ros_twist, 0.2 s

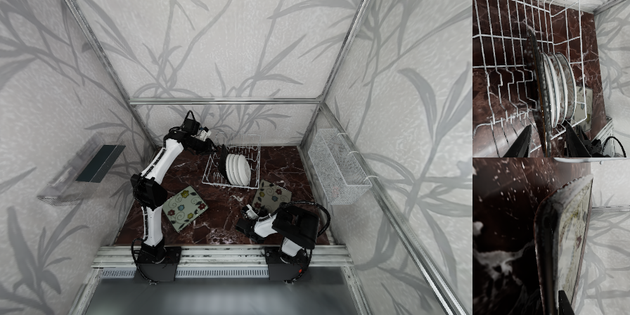R 209 -229 36, 81 -41 -43, 32 -31 90, 8. L 457 52 263, 28 -63 -72, -18 -77 61, 32. Camera -127 -72 905, 64 1 -77, 0 -100 -1

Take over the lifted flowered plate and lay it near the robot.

right_twist: {linear: {x: -0.012, y: -0.033, z: -0.004}, angular: {x: -0.16, y: 0.04, z: -0.01}}
right_gripper: {position: 0.000}
left_twist: {linear: {x: 0.014, y: -0.014, z: -0.023}, angular: {x: -0.01, y: 0.05, z: 0.06}}
left_gripper: {position: 0.032}
